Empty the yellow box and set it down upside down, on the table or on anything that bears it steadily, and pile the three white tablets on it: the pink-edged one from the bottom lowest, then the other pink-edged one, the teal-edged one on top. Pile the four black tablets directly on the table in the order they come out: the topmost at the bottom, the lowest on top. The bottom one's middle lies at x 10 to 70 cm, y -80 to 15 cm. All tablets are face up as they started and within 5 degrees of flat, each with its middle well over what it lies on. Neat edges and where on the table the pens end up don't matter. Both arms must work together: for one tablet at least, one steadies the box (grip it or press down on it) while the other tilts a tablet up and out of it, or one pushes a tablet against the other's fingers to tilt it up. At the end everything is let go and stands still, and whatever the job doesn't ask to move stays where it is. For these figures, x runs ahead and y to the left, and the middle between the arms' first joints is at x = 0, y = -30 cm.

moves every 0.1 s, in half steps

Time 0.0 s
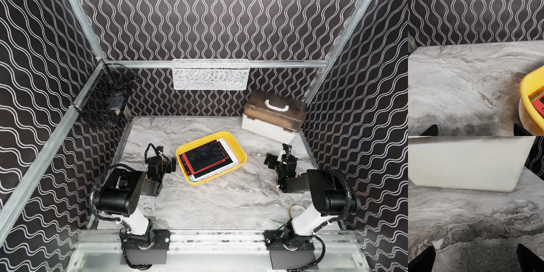C552 R600708378516545588596512476094 L447710377502545589600504496094

R492494506496496501500 L496484501
R487486512492494499500 L492468503497500500500
R482476519490492500500 L490450503
R477458525492488499500 L484440505
R470456520490486500495 L487446502493500498500
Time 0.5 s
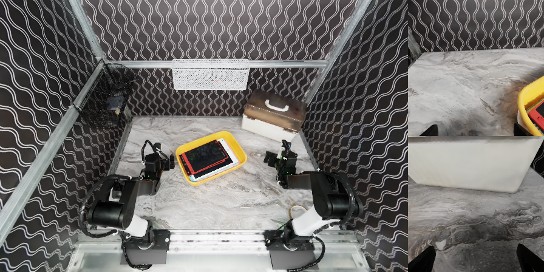C552 R599706380514550586597511478093 L446701377501543590600503497094

R468464514486486498495 L490460497486502498500
R468468507484486499495 L500470497480502497500
R468468504482484499500 L503474498479502496500
R468468504482484499500 L511482502475502494500
R466466508482484499500 L521488504473502491500
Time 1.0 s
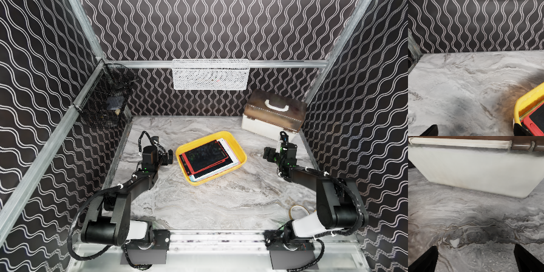C552 R594700382508557582598509484088 L446694378502550586600501496094

R463466508482482499495 L528490507470502487500
R462466506480482497495 L532492506469502486500
R462466509479482499494 L542502506466502485500
R460466513479480499500 L548514507461502485500
R458470514476480498495 L552520506458500487500
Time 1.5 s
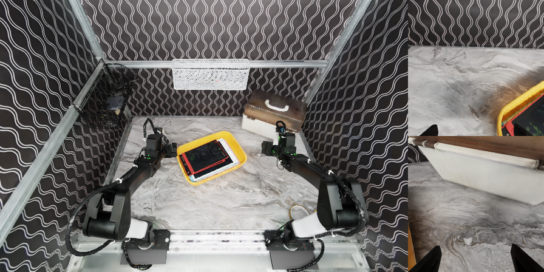C552 R588692385501565576599508493080 L453690383508562578600493495094

R457482513473478498500 L551518501458498487500
R454496509469478499495 L552516499458498487500
R454502509468476497500 L551518494456496488500
R453502511468476497495 L553520490456494491500
R450500510468476497500 L555522486454494492500
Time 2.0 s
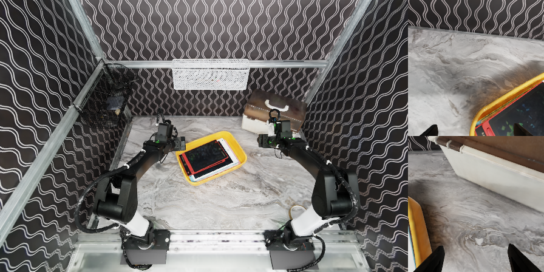C552 R581689391493576565600506503073 L464690386513576564599485497094

R449500506469476499495 L554522479455494494500
R450500503467476500500 L550522477454492495500
R450504500467474500494 L550522470453490498500
R449506499466474498500 L550522467453490501500
R448512494464474499495 L548522461454490502500
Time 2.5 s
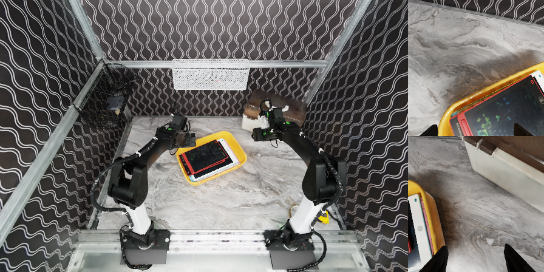C552 R573687395486585551599507515065 L477691386514588546598482503094

R447512490464474499500 L545522456452490503500
R448514484463474501494 L538520451452488506500
R449514479463474501500 L539518448453488508500
R449516476464474502494 L521518451463490508500
R450516470464474502500 L503516458472492506500
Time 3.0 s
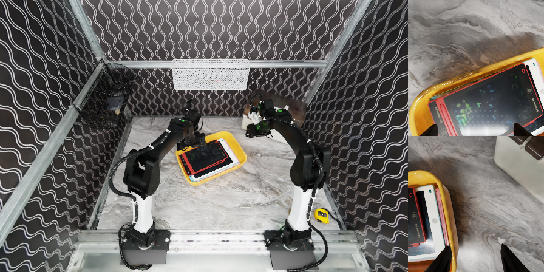C552 R564687397480592534596511527056 L487693382513595529598484509094

R453516465464476502495 L489516466479494506500
R457516463467478503500 L486510478485494506500
R464514462470480500500 L489508486488496504500
R476512465476486501500 L492506489491496504500
R479510469478488501500 L493506490492498503500
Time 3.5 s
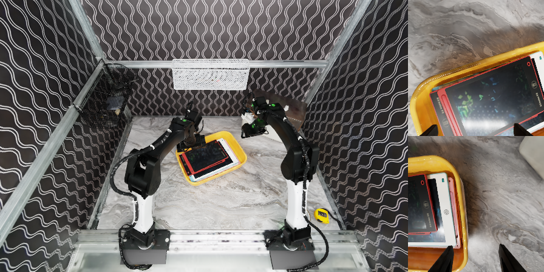C552 R558689395477595519593516534053 L487694379510597524598486512094

R479510469481488502500 L494506495494498502500
R477510473481488502500 L496502498
R472512473480486503500
R473512475481488502500
R482512476484490502500
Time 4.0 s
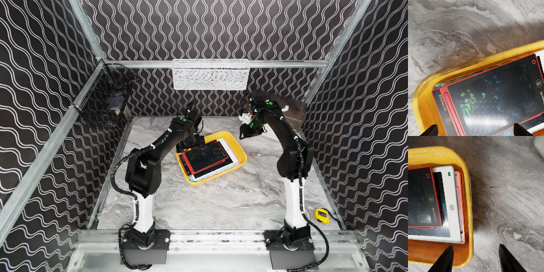C552 R555689394476596512591518537053 L486694378509597521598488513094

R486510475487492502500
R490506480490494503500
R489506486491494502500
R490506487493496500500
R490506487494496502500
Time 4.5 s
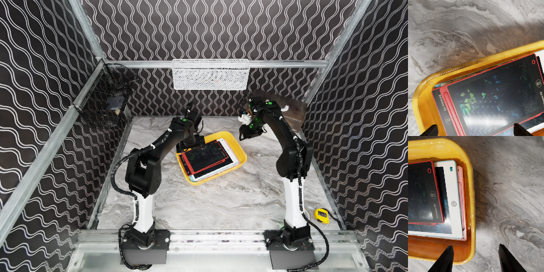C552 R555689392475597509590520538053 L486694378509597521598488513094

R492506489494496502500
R494506492496496501500
R496506495
hold
hold
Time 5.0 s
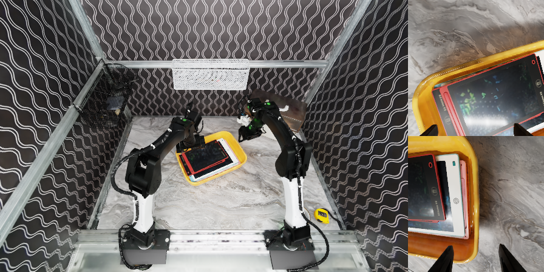C552 R554691390475597505590521539053 L486694378509597521598488513094

R500494503
R501496502
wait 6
R486542505
R473588508
R466612508
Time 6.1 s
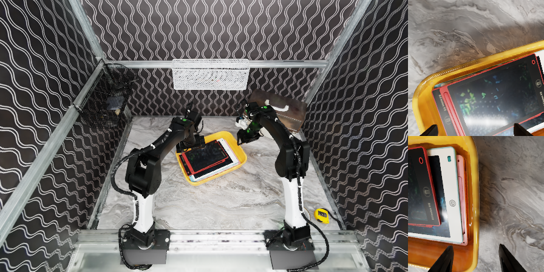C552 R552700389476597502589522540053 L486694378509597521598488513094

R463600518506500501500
R475558529511504504494
R486534528510506503494
R498524517503506500490
R500520507500506500493
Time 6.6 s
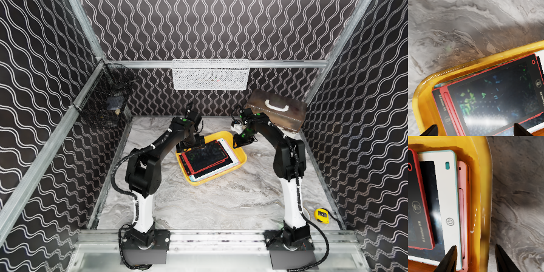C552 R548707392474596507588521542043 L486694378509597521598488513094

R501520502
R503522500496504498500
R503520498494504499500
R503518498494504499500
R503512498496504498494
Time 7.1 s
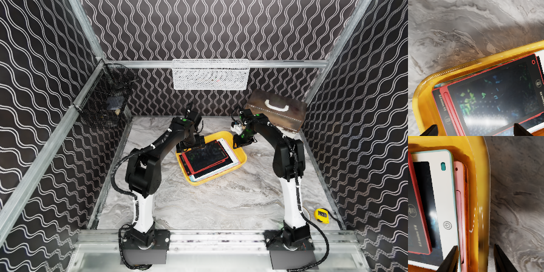C552 R548710392474596506589521540040 L486694378509597521598488513094

R503504498499502498494
R504498499500500500490
R504496499500500500493
R503494500500500500468
R503496500500500500472
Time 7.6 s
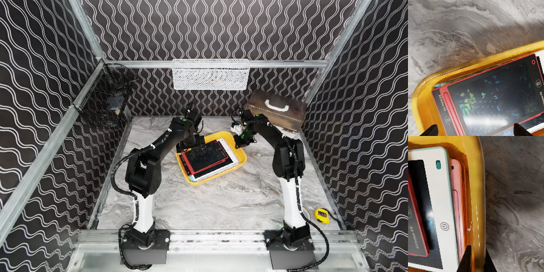C552 R548710392475597506590521539010 L486694378509597521598488513094

R502494499500500500489
R499494498500498500493
R499494498500498500493
R499494498500498500493
R499494498
R499494498
R501494494501502502493
R503494490501506502493
R507494477501516502493
R511494464500524500493
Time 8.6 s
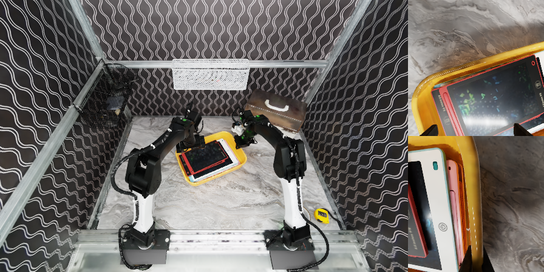C552 R549710391475596507591521536008 L486694378509597521598488513094

R514494452500534500493
R513494448500542500493
R511494442500548500493
R507492442502552499493
R505492464502544499493
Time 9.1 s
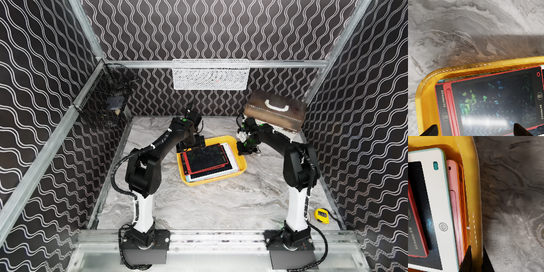C552 R551710379476596511596521519008 L486694378509597521598488513094

R504492485502532499493
R506492511502518499493
R507492522502506499493
R507492522502506499493
R506492521502506499493
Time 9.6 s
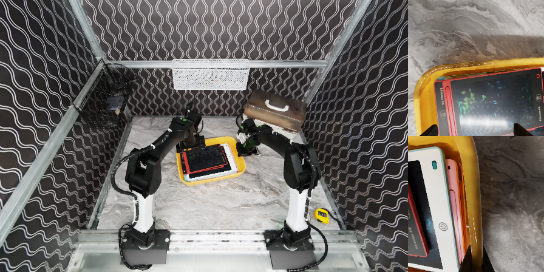C552 R550710378477597511596521517008 L486694378509597521598488513094

R504492515504508499493
R504492515504508499493
R504492515504508499493
R505492514504508499493
R504492515504508499493
R505492514504508499493
R502492513503508500493
R502492513503508500493
R503492510503508500493
